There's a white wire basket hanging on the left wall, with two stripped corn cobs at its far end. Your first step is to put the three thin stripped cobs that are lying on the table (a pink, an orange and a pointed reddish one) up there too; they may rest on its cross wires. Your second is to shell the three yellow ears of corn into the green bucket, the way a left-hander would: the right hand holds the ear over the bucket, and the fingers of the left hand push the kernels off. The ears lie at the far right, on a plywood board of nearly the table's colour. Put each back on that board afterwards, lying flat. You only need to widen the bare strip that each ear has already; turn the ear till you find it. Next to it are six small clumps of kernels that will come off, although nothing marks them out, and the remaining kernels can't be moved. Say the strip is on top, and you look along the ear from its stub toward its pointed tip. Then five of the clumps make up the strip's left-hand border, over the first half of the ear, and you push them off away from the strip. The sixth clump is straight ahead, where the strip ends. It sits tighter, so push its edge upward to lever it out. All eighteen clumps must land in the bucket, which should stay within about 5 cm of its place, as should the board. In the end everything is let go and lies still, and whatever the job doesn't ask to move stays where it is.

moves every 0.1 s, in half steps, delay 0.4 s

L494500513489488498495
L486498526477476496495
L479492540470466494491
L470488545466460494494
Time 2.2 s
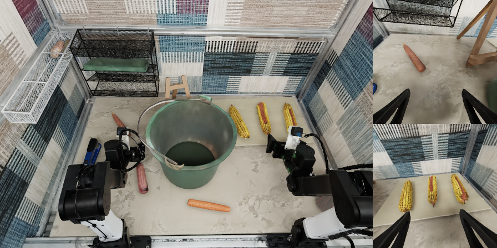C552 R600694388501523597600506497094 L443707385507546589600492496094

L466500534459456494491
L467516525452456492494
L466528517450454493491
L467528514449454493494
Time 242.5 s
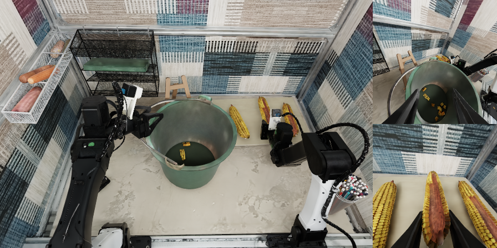C552 R597704417507528596599489496047 L478635367572524565569474433059

R498528488491498499490
R498512494
hold
hold
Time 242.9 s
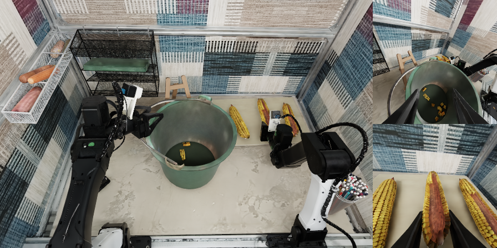C552 R597707416506530595599489497047 L478635367572524565569474433059

hold
R500508500
R500518500
R500518500500500500526
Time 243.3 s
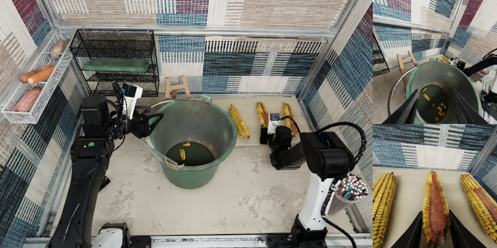C552 R597710415505532595599489498047 L478635368572524565569474433059

R500514500500500500526
R499512498499500498522
R500524494493500498500
R499534492489500498500
R501540491485500499500
R499538481485500499500
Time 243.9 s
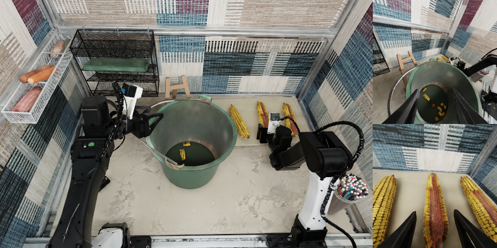C552 R597709415505529596599489498072 L478635368572524565569474433059

R500532472487500499500
R500520449489500498500
R501506434491500499500
R496484425499500496500
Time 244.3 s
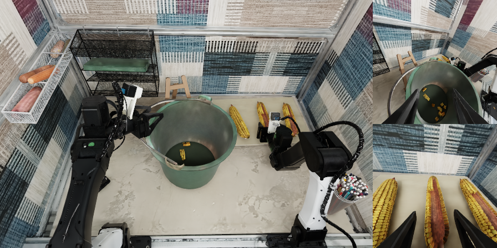C552 R597708416505527596599489497072 L478635368572524565569474433059

R491460431504498494500
R463462439506488483500
R437472445502482471500
R418478462500476466500
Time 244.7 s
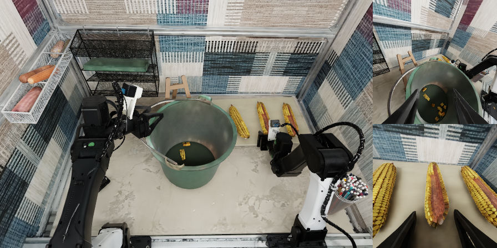C552 R597714407505535593599489498072 L478635368572524565569474433059

R414478474498476465500
R431482485496480467500
R442490487495484470500
R463496492495492476500
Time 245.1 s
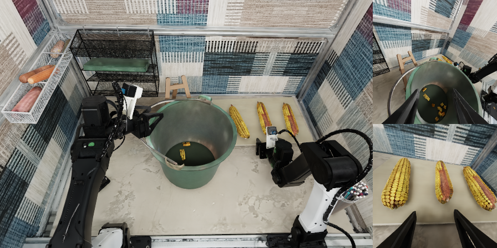C552 R590712397500535594598481507072 L478635368572524565569474433059

R477494496497496480500
R492490501500500487500
R501486504501502491500
R502482506
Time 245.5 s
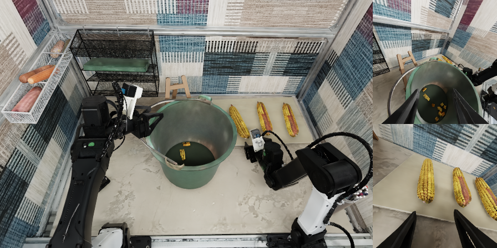C552 R576711393492537592592468521072 L478635368572524565569474433059

R502482506
R502480506
R500480504
R500482504
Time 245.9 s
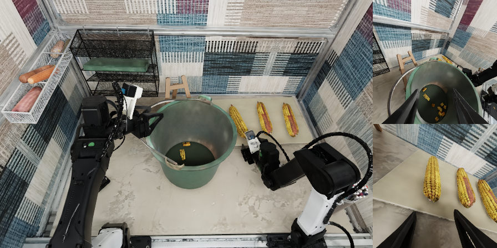C552 R574712393492540591589462524072 L478635368572524565569474433059

R499490503
hold
hold
hold
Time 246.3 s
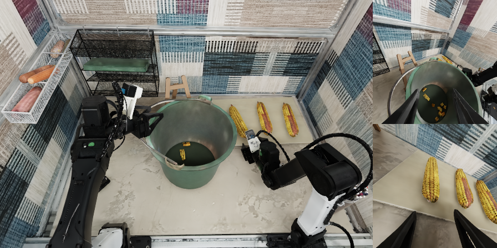C552 R574710393493539592589461523072 L478635368572524565569474433059

hold
hold
R492506520503498514500
R485512540503498526500
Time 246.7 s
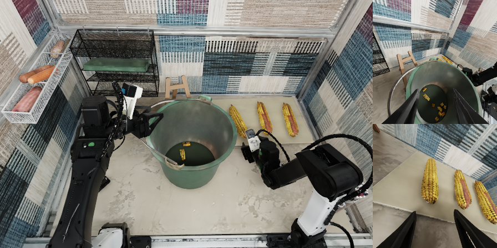C552 R574710393494539592589461523072 L478635368572524565569474433059

R481518552505496530500
R482524549502496529500
R488518532502496523500
R490512529502496516494
R491514527500498513494
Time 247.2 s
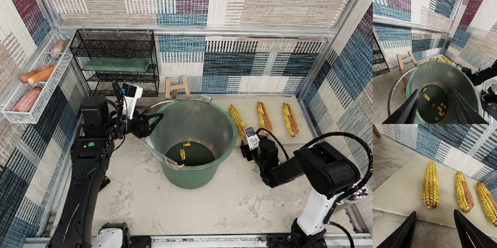C552 R573710397492537593591465522072 L478635368572524565569474433059

R493518526499498509500
R497520516498498505500
R500522513
R500524513
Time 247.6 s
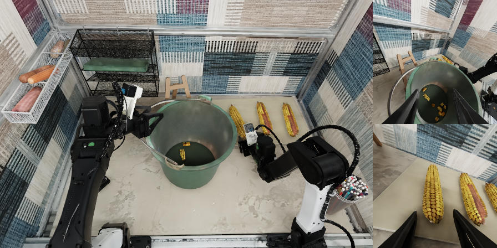C552 R571711402488535593593472522069 L478635368572524565569474433059

R500528517
R499530515495498504500
R500530513495498504500
R503528508495500504500
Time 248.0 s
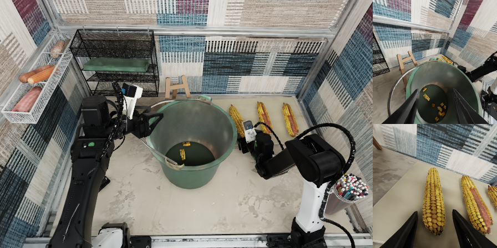C552 R570711406487533593594473522066 L478635368572524565569474433059

R503526503494500502500
R504526500494500502500
R504526500494500502500
R504526499494498502500
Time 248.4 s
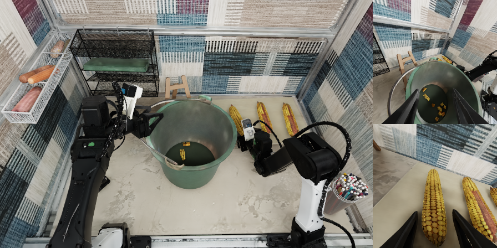C552 R569711409487533594594474522066 L478635368572524565569474433059

R504526499494498502500
R504522499494500502500
R502512499
hold
hold
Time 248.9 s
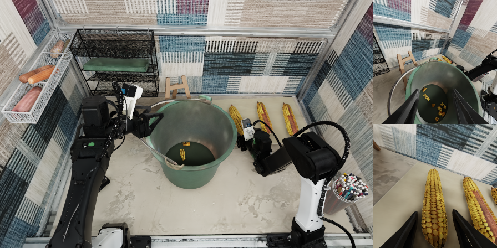C552 R569712409487534593594474523066 L478635368572524565569474433059

hold
hold
hold
R501502502503500501494
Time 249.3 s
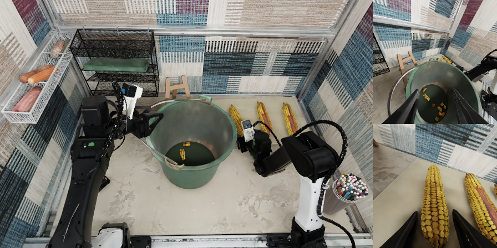C552 R569714409487535593594475523066 L478635368572524565569474433059

R500502500503498501494
R500502500503498501492
R500498500504498500495
R500500500504500500495
hold
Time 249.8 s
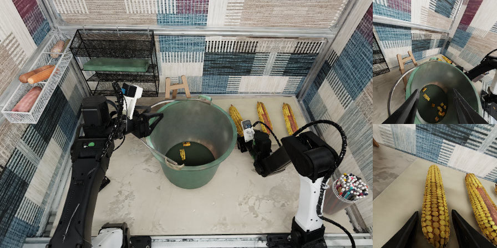C552 R569715409486535593594475523062 L478635368572524565569474433059

hold
hold
hold
hold
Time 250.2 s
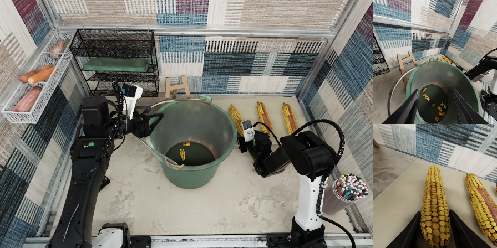C552 R569715409486534593594476523054 L478635368572524565569474433059

R500504496499500498460
R500504496497500499460
R500504496497500499460
R500504496497500499460
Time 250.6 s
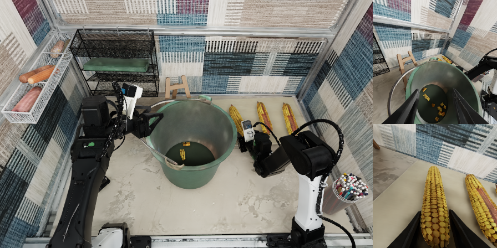C552 R569715409486533593594476523054 L478635368572524565569474433059

R500504496497500499460
R502504495
R502504495
R500504496
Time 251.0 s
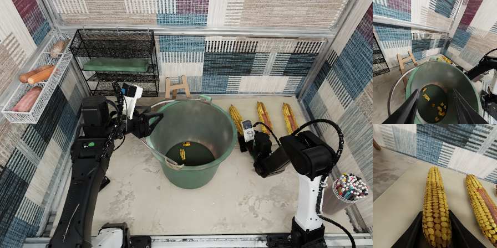C552 R569715409485533593594476523047 L478635368572524565569474433059

R501504497
R501504497
R501504497
R501504497
R501504497
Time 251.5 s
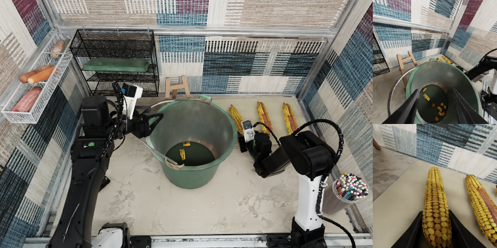C552 R569715409485533593594476523047 L478635368572524565569474433059

R501504497
R501504497
R501504497
R501504497
R501504497
R501504497
R499504498
R500504500
hold
R502504499
hold
hold
R500504500
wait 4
R500494500
R500484500
R500460500
R500438500
R499416503
R497396510510500503490
R495396517517500505490
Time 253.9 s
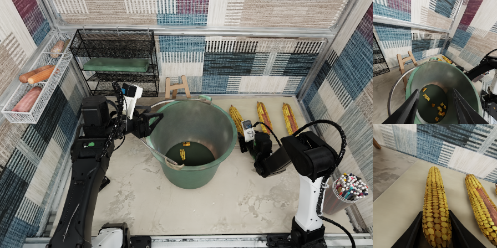C552 R569714409485534593594476524047 L478635368572524565569474433059

R494394524524500506490
R491400533529500509490
R490404538531500508490
R489404540533500509490
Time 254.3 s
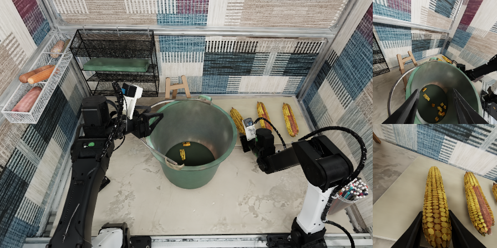C552 R570711406486543589593476526047 L478635368572524565569474433059

R489406538533500509490
R489406538534500511490
R489406538534500511490
R489408538534500511490
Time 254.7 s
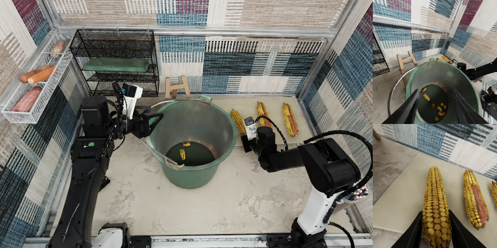C552 R571710404487548587593475527047 L478635368572524565569474433059

R490412536533500509490
R491424529531500508490
R493440522526500507490
R495456517522500507490
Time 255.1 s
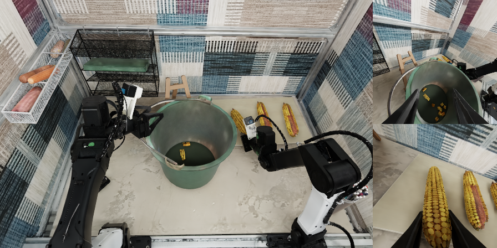C552 R570708404487547587593475527047 L478635368572524565569474433059

R497466514517500505490
R497474510512500504490
R498484505508500504490
R499492503
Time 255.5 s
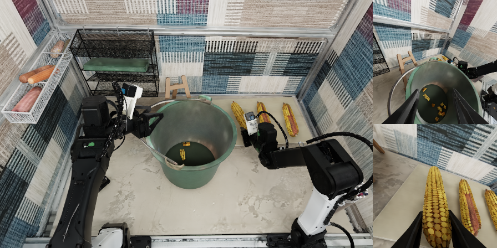C552 R570702407486540591593475526047 L478635368572524565569474433059

hold
hold
R499506498
R499506498
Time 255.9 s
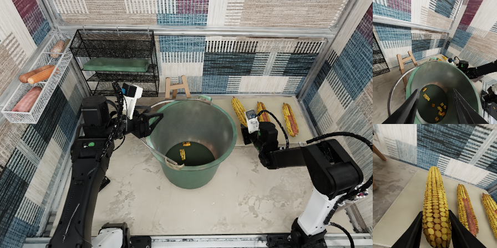C552 R569699409485535593594475524047 L478635368572524565569474433059

R499506498
R502506499
R502506499
R499506498
R499506498
R499506498
R499492496496500506490
R498476494494498513490
R493436488490494531490
R487394483490492548490
R482358479486490567490
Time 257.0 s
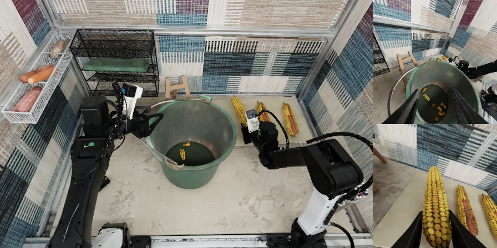C552 R569697409485533593594476524047 L478635368572524565569474433059

R474350471484486576490
R468362461474482580490
R463382452464480582490
R446400445458476582490
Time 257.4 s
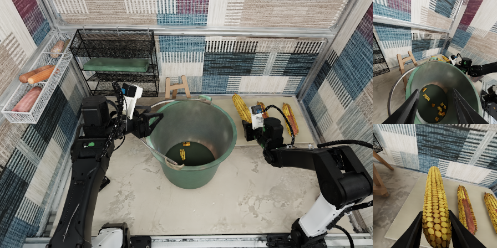C552 R569687407479533592596491525047 L478635368572524565569474433059

R434404441455474581490
R420410434453472579490
R411410426452470578490
R397422417449464574490
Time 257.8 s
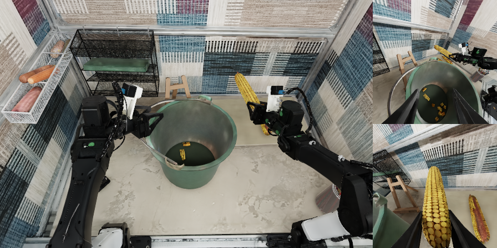C552 R567662404464524590592525530047 L478635368572524565569474433059

R395432413445460571490
R398450414438458563490
R400462415434456559490
R401480417431456551490 L504502505
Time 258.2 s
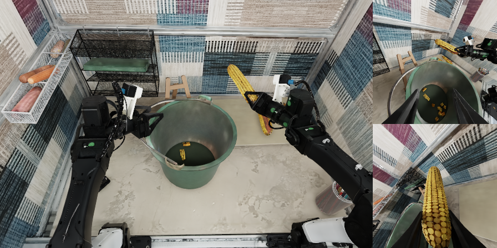C552 R556642396444519580567568530047 L478635368572524565569474433059

R402494419429454545490 L509504512
R410512429432456536490 L520510527
R418522441435460526490 L531516542
R432528455443466519490 L535520553
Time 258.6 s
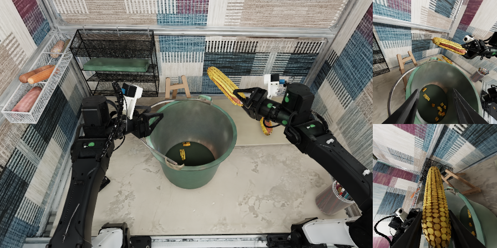C552 R540632384424516563534592518047 L478635368572524565569474433059

R443528461452470514490 L532520557
R457522471465478509490 L525514550
R469514480476482505490 L521508545504496500500
R478510487485488501490 L513502534506496500500
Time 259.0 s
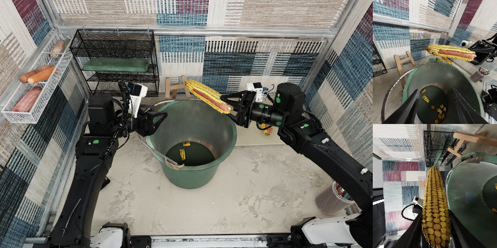C552 R528631374410515542514599494047 L481636370573524564569474432059

R485508493492490501490 L508498527506496500500
R487508494496492500490 L503494518506498500500
R488510496497492499490 L503494514
R488510496497492497490 L502498512
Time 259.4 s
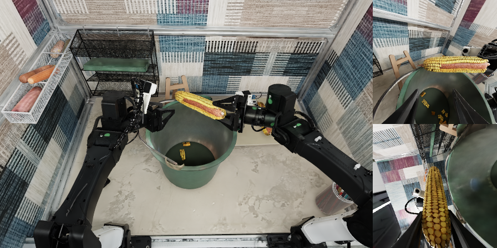C552 R523634370407516532510597479047 L486640376573526564569473433059

R489510498499492496490 L502498510
R489508498499494498490 L501496508
R492508496 L501496508
R497506497 L501496508
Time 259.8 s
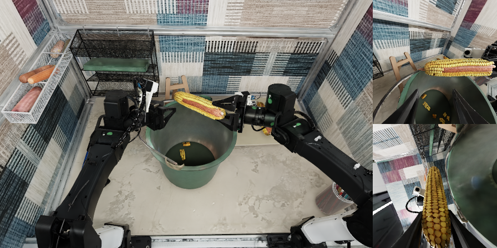C552 R522634369406516530509597476047 L487640378572525565569474433059

R499504498 L502496506
R500504500 L501494502
R501504502 L500492500
R501504502 L500492500
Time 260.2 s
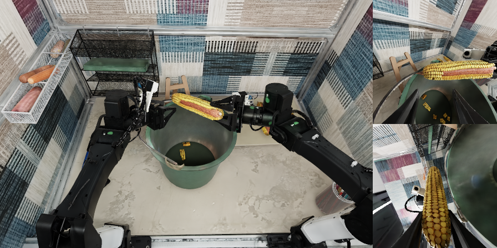C552 R521634369405516528509596475047 L487640379572525565570474433059

R501504502 L500494500
R501504502 L500494500
L500494500
L500496500
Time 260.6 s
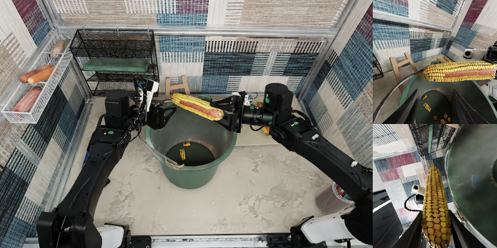C552 R520634369405516527510597476047 L487641380572525565570475433059

hold
hold
hold
L504496505507500502500
L507492512515500505500
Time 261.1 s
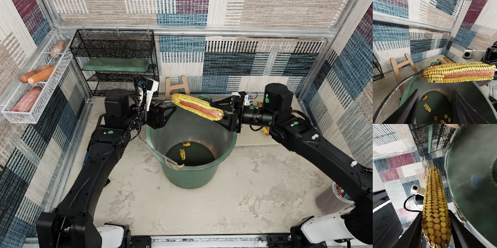C552 R520634369405516527510597476047 L487640380572524565570475433059

L511494517514500503500
L512502521510500503500
L513508523507500502500
L512508521
L511506519505498502500
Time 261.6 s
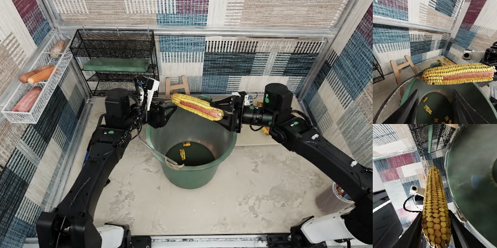C552 R520634369405516527510597476047 L488639380572522566570477432059

L511504517
L510504515
L508502516504498500500
L505502513
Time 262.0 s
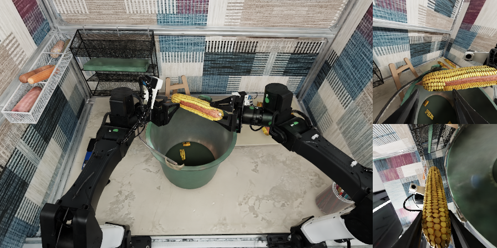C552 R520634369405516527510597476047 L490640383572521566569479431059

L504502511
L503502509
L503502508
L499504509502500499490
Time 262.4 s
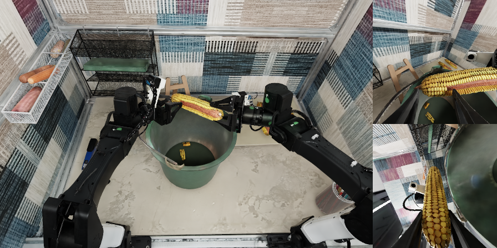C552 R520634369405516527510597476047 L492640385572521567570481431059

L496504508502500499490
L496502508502500499477
L500504504500502500482
L502502499500504500488
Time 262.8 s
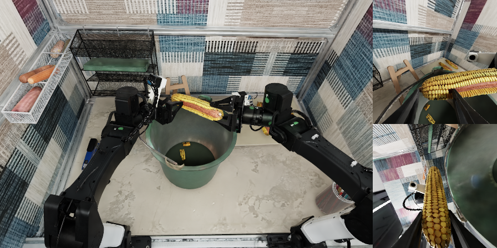C552 R520634369405516527510597476047 L492641386571520567570481431059

L504502499500504500489
L504502499500504500489
L500502496501516497490
L497500492500526494490
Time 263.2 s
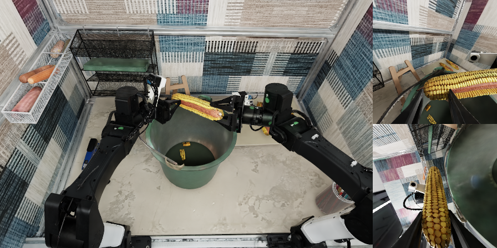C552 R521634369405517527510597476047 L492641387571520568571482432044

L493498486501540491490
R500498496 L488492479502546489490
R502496495 L485488476505550490490
R506494498 L483484472507550489490
R506494500 L483484472509546490490
R509496501 L484488474508540493490
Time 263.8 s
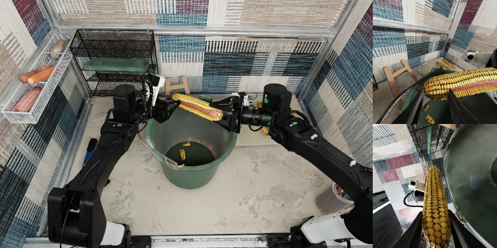C552 R520635369405517527511596476047 L491642388577519560563478426044

R510498503 L488490479509528495490
R508498504 L489490483508518497490
R508500504 L490492485508512499490
R506500504 L491492486506510500490
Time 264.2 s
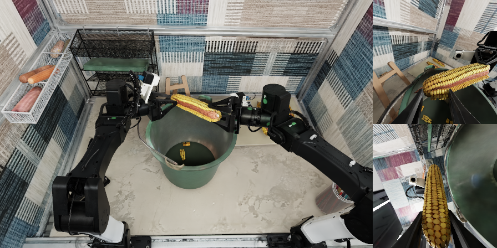C552 R519635368405516526510597476047 L490641386589514543545473415045

R506500504 L491492486506508500490
R506500504 L491492488506508500490
R504500505 L492494490506506500490
R504500505 L493494492506504500490
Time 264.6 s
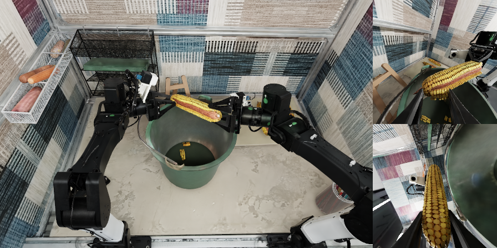C552 R519635368404516524510597477047 L489640385592512537539473412044

R505500507499506498490 L496494495504500500521
R505500509499506498490 L497492499505496502521
R503500508499506498490 L493492494503488503519
R493492494 L493492488500480504505
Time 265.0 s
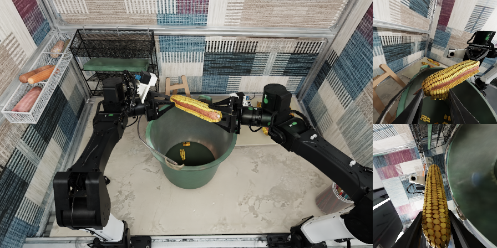C552 R519634367404516523510597477047 L489640384593511534536473411044

R488486485505494502490 L490492485496470508495
R486484484506492504490 L490504489493462509493
R489484487506492504490 L516516486484456514476
R495486491506494504490 L544524480475452520479
